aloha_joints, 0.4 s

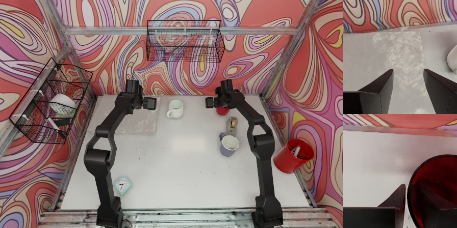R joints 9 139 121 -34 2 3, 612 -216 79, 62 5 -78, 8 -100 0, 11. L joints -8 111 93 -26 0 -1, 533 228 173, 71 -10 -70, -13 -99 1, 35. Camera -133 68 865, 64 0 -76, 0 -100 0
[-0.146, 1.934, 1.626, -0.459, -0.002, -0.011, 0.40, 0.155, 2.422, 2.115, -0.594, 0.044, 0.060, 0.12]

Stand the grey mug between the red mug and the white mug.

[-0.146, 1.934, 1.626, -0.459, -0.002, -0.011, 0.40, 0.157, 2.390, 2.094, -0.605, 0.044, 0.061, 0.40]
